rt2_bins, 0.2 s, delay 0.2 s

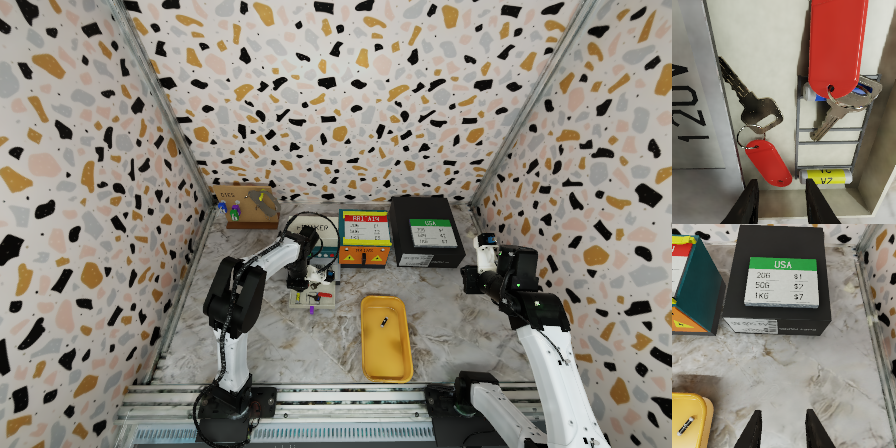R 269 -314 252, 71 0 -70, 0 -100 1, 30. L 334 161 37, -2 1 -100, -100 2 2, 32. Camera -100 59 905, 63 -2 -78, -1 -100 2

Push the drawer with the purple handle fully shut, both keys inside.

0 128 128 128 128 128 128 174 128 127 157 128 128 133 168
